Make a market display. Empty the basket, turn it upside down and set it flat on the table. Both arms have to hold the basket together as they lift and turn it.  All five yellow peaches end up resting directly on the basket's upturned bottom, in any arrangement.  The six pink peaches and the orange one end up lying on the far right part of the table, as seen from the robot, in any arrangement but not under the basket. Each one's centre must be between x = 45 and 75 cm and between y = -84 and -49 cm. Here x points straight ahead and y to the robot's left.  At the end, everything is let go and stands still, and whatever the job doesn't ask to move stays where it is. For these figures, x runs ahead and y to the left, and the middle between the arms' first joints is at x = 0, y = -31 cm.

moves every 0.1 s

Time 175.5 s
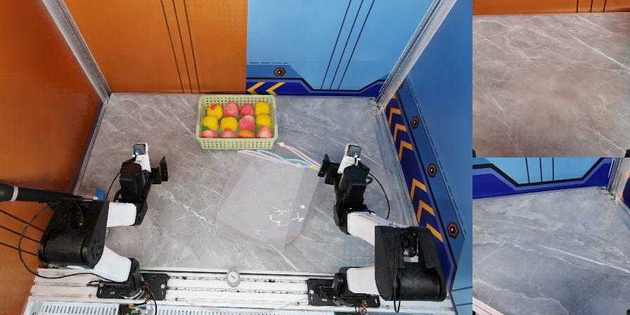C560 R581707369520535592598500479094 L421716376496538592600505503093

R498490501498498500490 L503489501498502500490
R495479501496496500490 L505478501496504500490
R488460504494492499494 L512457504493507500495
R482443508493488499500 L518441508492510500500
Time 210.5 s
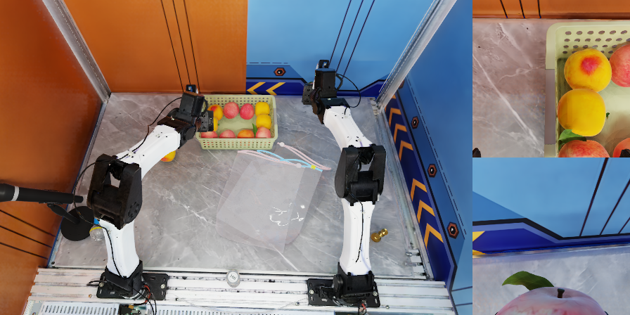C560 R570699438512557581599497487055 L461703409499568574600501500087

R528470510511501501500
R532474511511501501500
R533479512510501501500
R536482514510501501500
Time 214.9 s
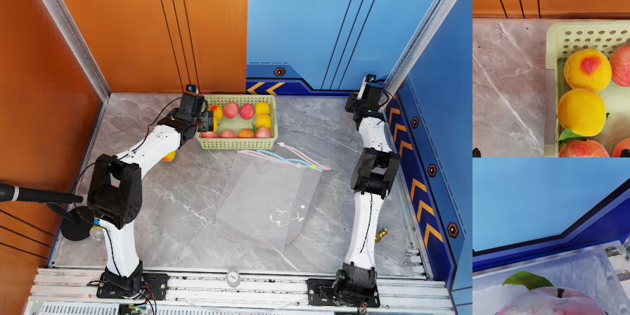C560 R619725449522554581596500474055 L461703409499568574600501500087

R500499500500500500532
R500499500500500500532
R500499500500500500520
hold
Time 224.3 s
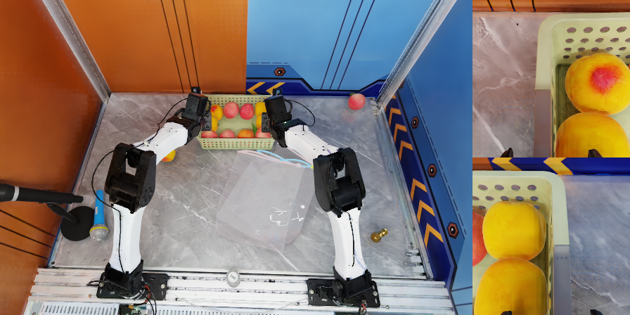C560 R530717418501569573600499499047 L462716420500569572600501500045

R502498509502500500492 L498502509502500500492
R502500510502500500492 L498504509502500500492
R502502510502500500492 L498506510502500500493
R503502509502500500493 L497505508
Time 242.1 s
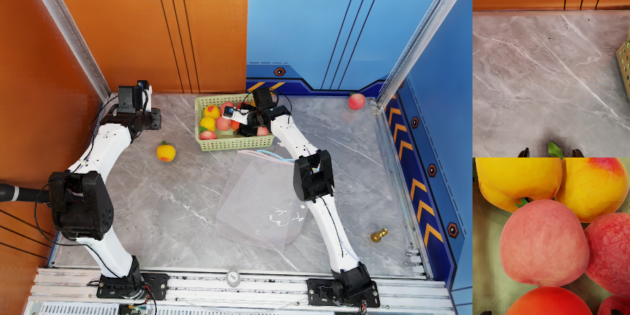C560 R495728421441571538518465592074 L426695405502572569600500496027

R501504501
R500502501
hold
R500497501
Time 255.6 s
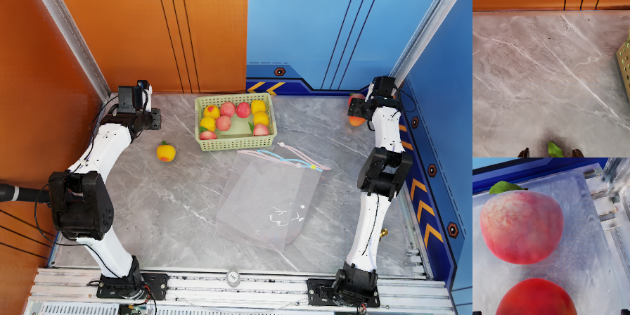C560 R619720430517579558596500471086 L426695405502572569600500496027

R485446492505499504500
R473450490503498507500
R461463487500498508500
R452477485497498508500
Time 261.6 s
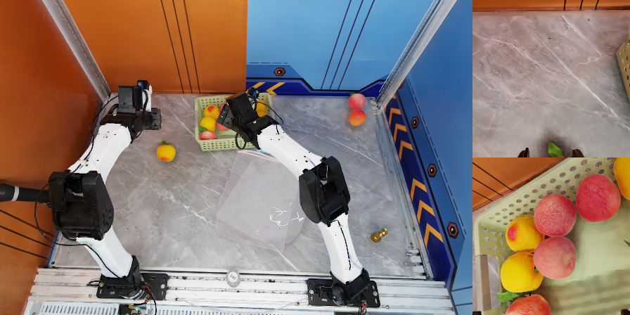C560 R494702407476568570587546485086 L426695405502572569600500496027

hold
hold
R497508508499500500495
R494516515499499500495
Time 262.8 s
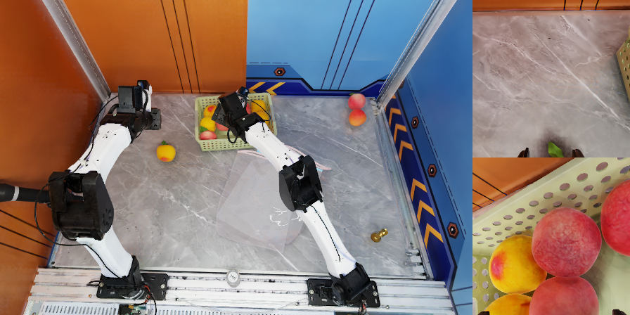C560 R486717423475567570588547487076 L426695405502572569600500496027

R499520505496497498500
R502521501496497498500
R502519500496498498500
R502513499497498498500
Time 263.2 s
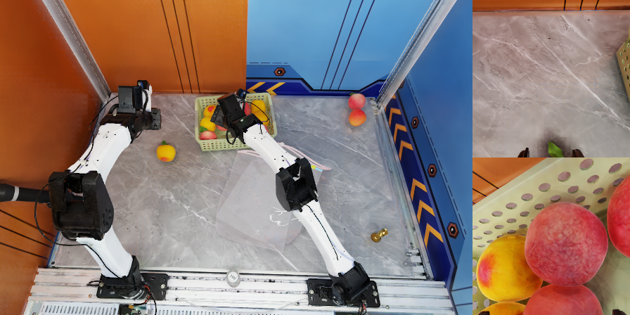C560 R485722425475568569588546487076 L426695405502572569600500496027

R502512500497498499500
R502512499497498499500
R500511499
R499511499
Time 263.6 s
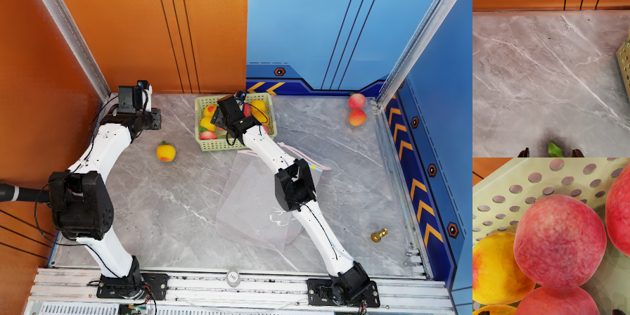C560 R485725425475569568588545487076 L426695405502572569600500496027

R499511499
R499509498
R499505499
R500503499
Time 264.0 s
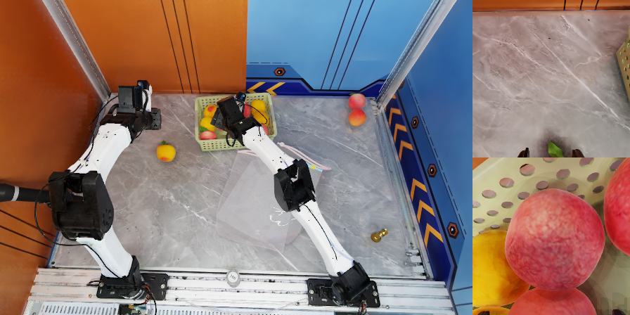C560 R484726425475569568588545487076 L426695405502572569600500496027

R500503499
R500503499
R500503499
R500503499
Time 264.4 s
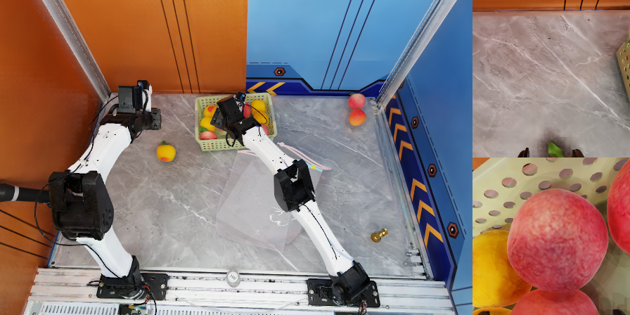C560 R484727425475569568588545487076 L426695405502572569600500496027

R500503498
R501502498
R501502499
R502502499
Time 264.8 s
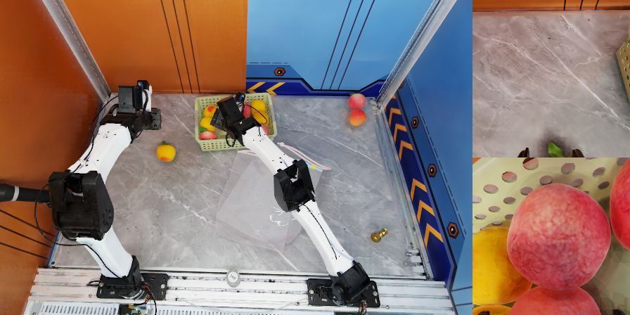C560 R484727425474569567588545488076 L426695405502572569600500496027

R502501500
R502501500
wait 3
R501501500500501500495
R501501500500501500495
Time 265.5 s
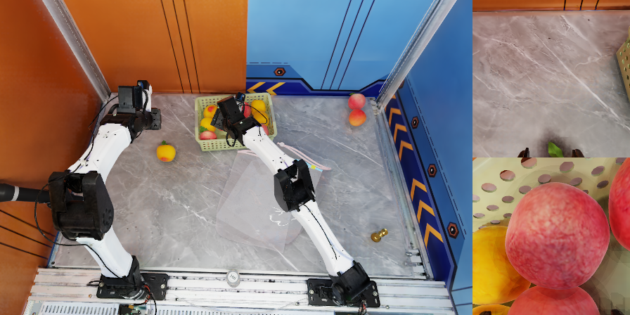C560 R484727425474570567588545488073 L426695405502572569600500496027

R501501500500501500492
R501501500500501500492
R501501500500501500492
R500500500500501500492
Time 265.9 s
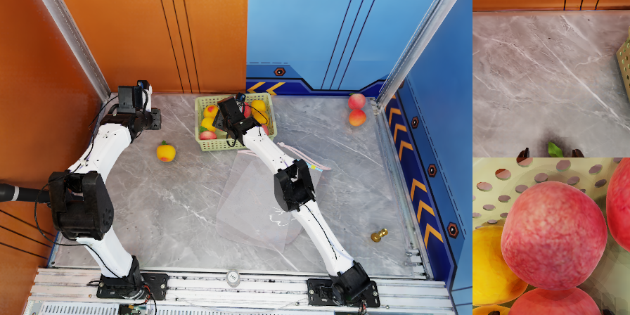C560 R484728425474570567589545488062 L426695405502572569600500496027

R500499500500500500492
R499498500500500500492
R499498500501500500492
R499498500501500500492
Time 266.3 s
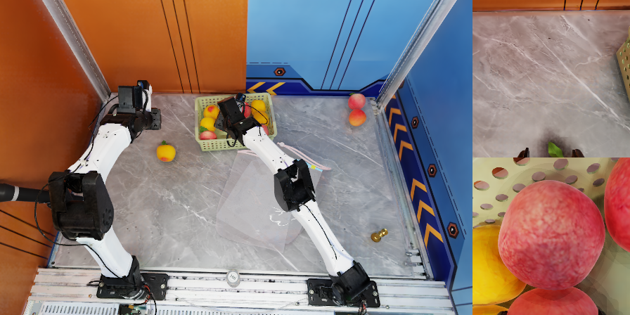C560 R484728425474570566589545487053 L426695405502572569600500496027

R499498500501500500492
R499497500501500500492
R499496500501500500495
R500496500501500500495
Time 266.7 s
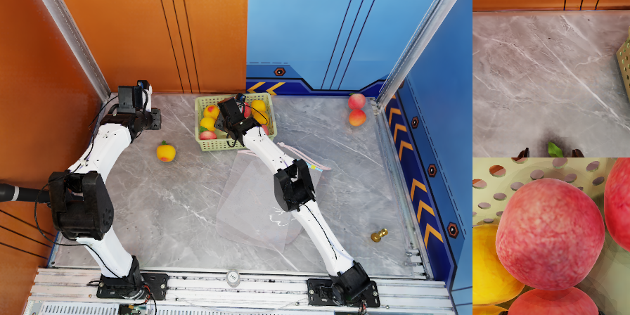C560 R484728425474570567589545487052 L426695405502572569600500496027

R500496501501500500506
R500496501
R500496501
R500496501
R500496501
R500496500
R500496500
R500496500
R500497500
R500497500
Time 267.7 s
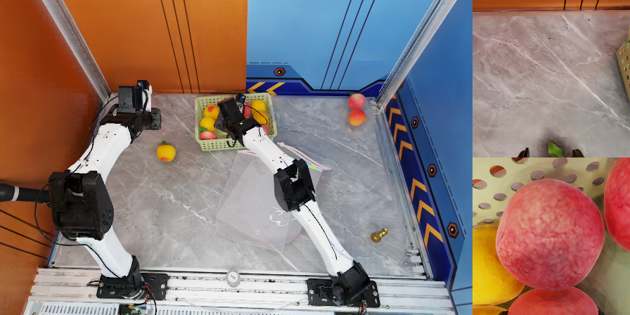C560 R484728425474570567589545487052 L426695405502572569600500496027

R500497500
R500498500
R500498500
R500498500
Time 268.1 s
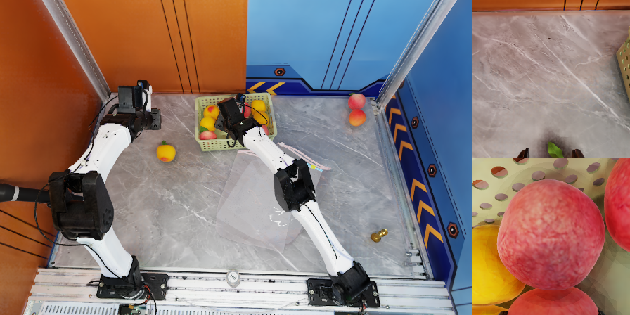C560 R484728425474570567589544488052 L426695405502572569600500496027

R500498500
hold
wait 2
R500490500 L500500500500500500540
R500481499 L500500500500500500540
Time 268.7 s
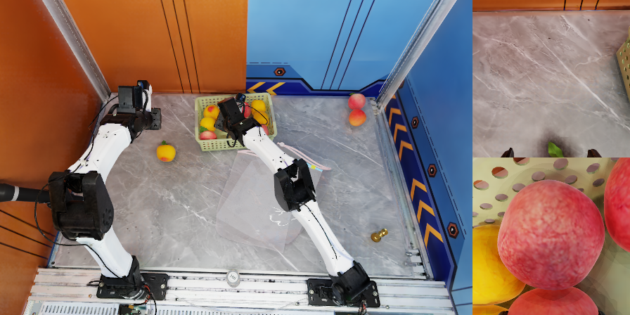C560 R485727424475570567589544487052 L426695405502572569600500496056

R500471498 L500500500500500500537
R499466499502500502500 L500500500500500500517
R499469497502500502500 L500500500500500500508
R501476495501500501500
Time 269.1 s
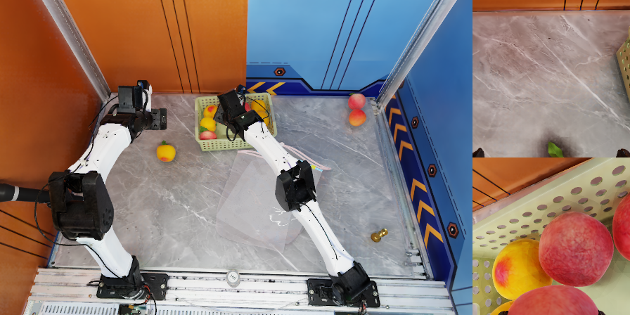C560 R485717425474568569588546488052 L426695405502572569600500496082

R501466494502500501500
R502454496505501502500
R501454497505501503500
R500451497508502502500
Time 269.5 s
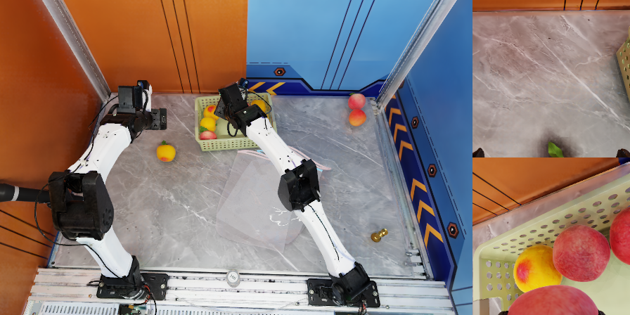C560 R486706424475565571588546489052 L426695405502572569600500496082

R500452496509503501500
R499461496508502500500
R504461499508503499500
R511464502508504498500
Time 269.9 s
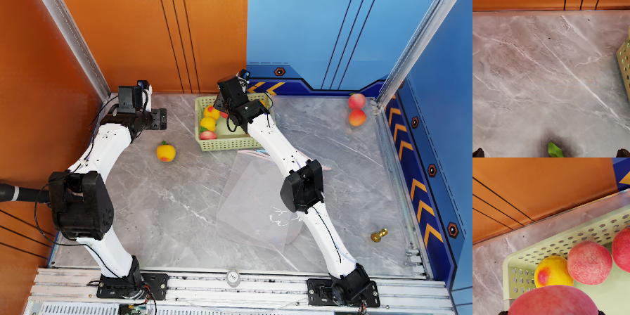C560 R487694422478560576588546489052 L426695405502572569600500496082

R525473507506505495500 L508501500500499502500
R535477510504505493500 L516501501499499503500
R539483512502505493500 L520501501499499504500
R546493515500506492500 L527501502498498506500
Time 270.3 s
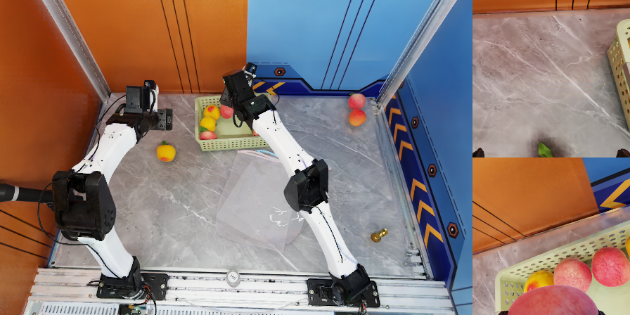C560 R496688424485559579591540487052 L431695404502572569600503494082

R548499516499505492500 L529502502498496508500
R547500515499504492500 L532503502497495509500
R533498510500503494500 L522504500497495507500
R531498510501502495500 L521504500497494508500
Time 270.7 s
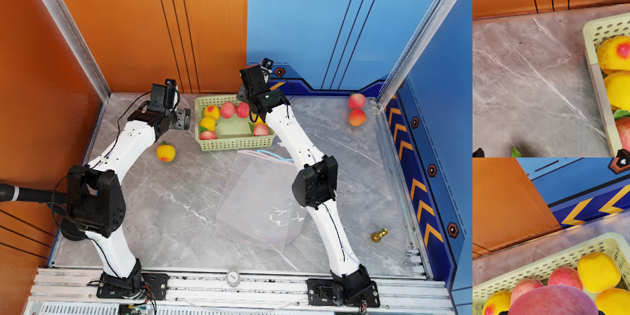C560 R510689428495562578593532481052 L444695405497573569599510493082

R532499510502502496500 L524504500497494509500
R537499513503502496500 L531503501497493511500
R532493515506503498500 L527504499497494509500
R533489519508503498500 L526506498496494509500
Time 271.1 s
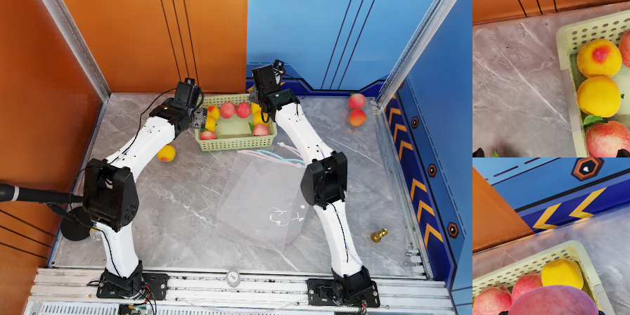C560 R522692429501564577594526477052 L457694406491573568598518494082

R533490519508503498500 L524506497496493510500
R536492519508502497500 L527505499496492512500
R530492517507502498500 L521506497496493511500
R533492518507503497500 L523511496496494511500
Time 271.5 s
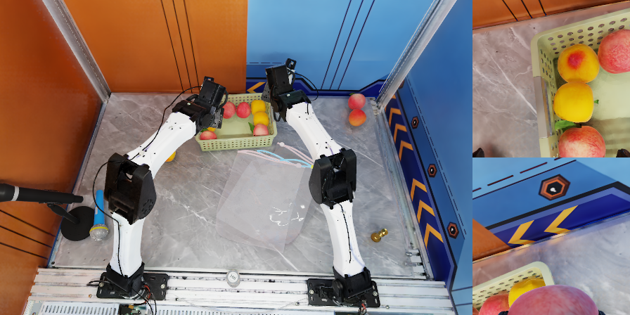C560 R533693432506562578594522475052 L468694407484572568597525496082

R534490519508503497500 L520516497495493512500
R538493519507503496500 L522517500496493513500
R531493516506502498500 L513516499496493512500
R533492517507502497500 L508522497495494512500
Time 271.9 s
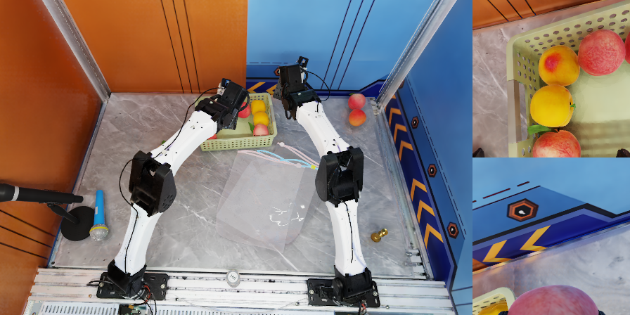C560 R544694436512559580594518472052 L478698408476571566594533498082

R534494517507502497500 L504524499495494513500
R538495518507502496500 L506527503496494513500
R530493515507502497500 L501525500496495512500
R533493517507502497500 L494518495496496510500
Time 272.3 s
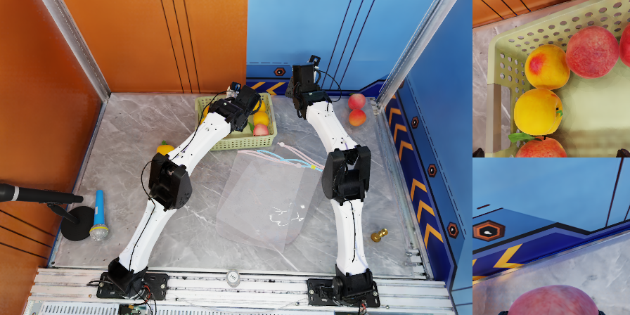C560 R555694438517557580594515470052 L482704411470570565592539500082

R533495517506502496500 L491509491496497507500
R538496519506503496500 L491500494499497505500
R531499517506502497500 L492500496500497504500
R533502518506502497500 L493499496500497504500
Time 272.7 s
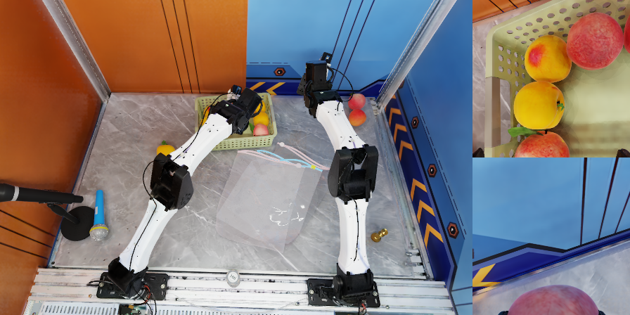C560 R567692441523553582594511467052 L482706410467570563590543499082

R534506520505502496500 L493500496500497503500
R538511522505502495500 L494500496499498503500
R530514520503502496500 L496500497
R532520520503502496500 L498500498
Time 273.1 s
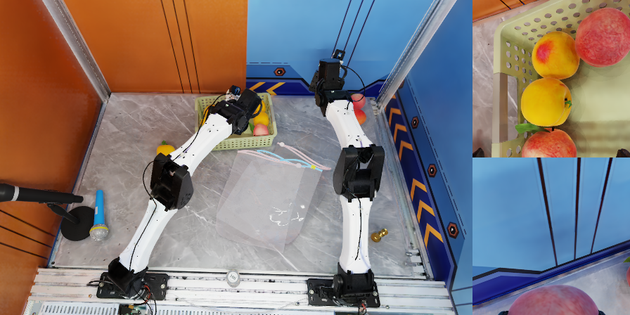C560 R579691444528549582593507464052 L480706409464570562589545501082

R532523521503502496500
R537524522504502496500
R529521519504502497500 L501499501
R527528517501501498500 L502500501
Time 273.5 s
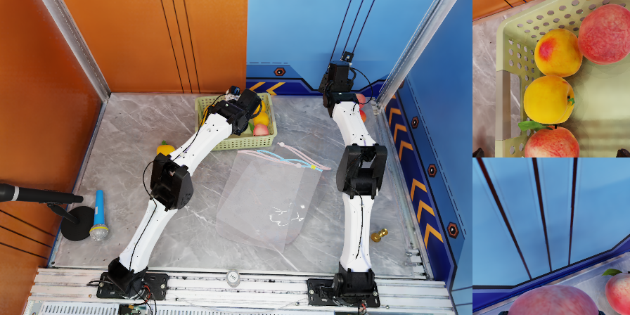C560 R589696446533547582592503461052 L480706409463570562589546501082

R523535517498500499500 L502501501
R519537517 L501501501
R514550513494499501500 L501500501
R512558508491498502500 L501500501
